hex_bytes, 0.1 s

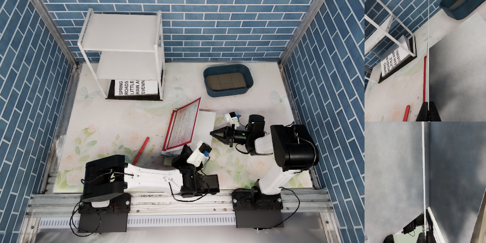R 151 876 397, -96 18 20, 17 98 -5, 1. L 30 808 306, -4 34 94, 79 58 -18, 2. Camera 963, 2 89 46, 100 -2 0

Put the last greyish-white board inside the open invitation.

7FC80382F8007EC7EFFFF800800800800800800FFF
